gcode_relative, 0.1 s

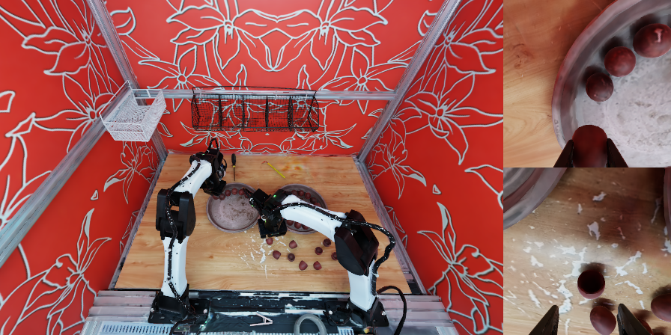R 251 -15 61, -3 4 -100, 18 -98 -5, 48. L 439 227 72, 8 -1 -100, -30 -95 -2, 28. Camera -92 60 861, 66 0 -75, 1 -100 1

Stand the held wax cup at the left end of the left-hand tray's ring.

T1 G91 G1 X0.0 Y0.0 Z0.0 A0.0 B0.0 C0.0 S47.5
T2 G91 G1 X0.1 Y-0.5 Z0.0 A0.0 B0.0 C0.0 S23.5
